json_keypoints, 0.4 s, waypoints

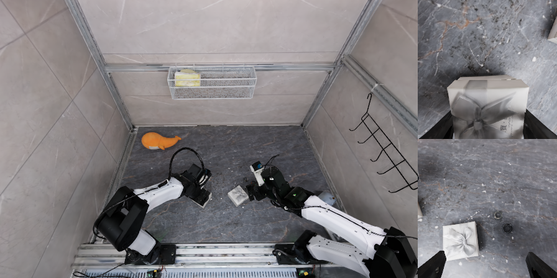R 256 -138 136, 62 29 -73, 43 -90 0, 94. L 240 108 50, 19 -29 -94, -58 -80 13, 72. Camera -122 67 901, 64 0 -76, 0 -100 0
{"right": {"points": [181.3, -173.3, 223.8, 231.3, -86.9, 136.2, 280.1, -189.9, 136.5]}, "left": {"points": [217.6, 143.3, 162.2, 213.2, 71.3, 55.8, 266.7, 145.7, 43.4]}}

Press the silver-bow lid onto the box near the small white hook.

{"right": {"points": [181.3, -173.4, 224.0, 231.2, -86.8, 136.5, 280.1, -190.0, 136.8]}, "left": {"points": [220.3, 125.6, 157.8, 215.4, 70.4, 42.3, 265.2, 145.2, 39.4]}}
